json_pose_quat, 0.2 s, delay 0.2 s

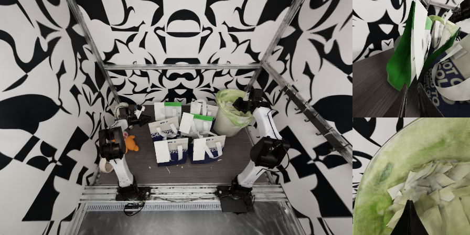R 496 -366 271, 72 13 -68, -33 -80 -50, 0. L 466 242 160, 40 -88 -26, -84 -46 29, 22. Camera -118 61 893, 63 -2 -78, -1 -100 1
{"right": {"position": [0.496, -0.366, 0.271], "rotation": [0.176, -0.880, 0.258, -0.359], "gripper": 0.000}, "left": {"position": [0.466, 0.242, 0.160], "rotation": [0.404, 0.724, -0.323, 0.456], "gripper": 0.022}}

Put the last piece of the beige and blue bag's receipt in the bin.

{"right": {"rotation": [0.178, -0.880, 0.257, -0.358]}, "left": {"position": [0.468, 0.243, 0.151], "rotation": [0.402, 0.732, -0.318, 0.449]}}
